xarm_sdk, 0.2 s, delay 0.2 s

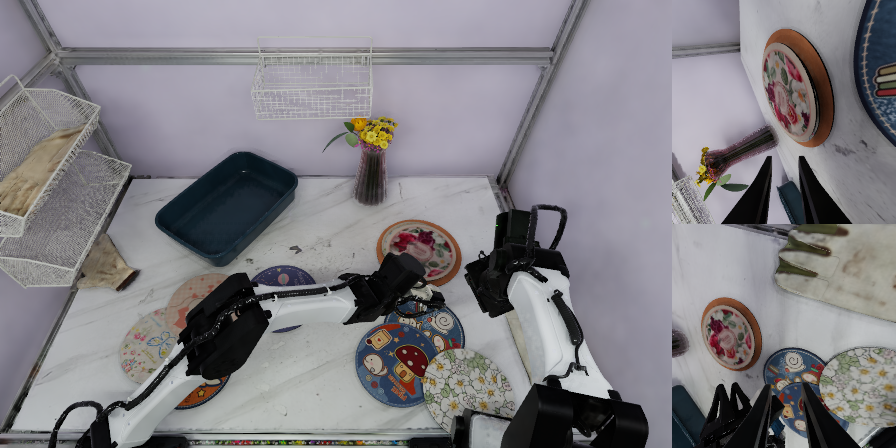R 268 -358 145, 36 -7 -93, -87 -37 -31, 29. L 376 -214 75, 78 -33 -53, -42 36 -83, 25. Camera -129 -74 824, 64 1 -76, 0 -100 0
right.set_servo_cartesian([267.6, -357.9, 144.6, -161.4, -11.4, -70.8])
right.set_gripper_position(267)
left.set_servo_cartesian([376.4, -213.5, 75.2, -122.5, 8.1, -118.3])
left.set_gripper_position(228)

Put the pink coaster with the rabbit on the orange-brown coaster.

right.set_servo_cartesian([267.8, -357.9, 144.5, -161.4, -11.4, -70.8])
right.set_gripper_position(273)
left.set_servo_cartesian([372.7, -206.9, 74.6, -123.4, 9.2, -117.4])
left.set_gripper_position(233)
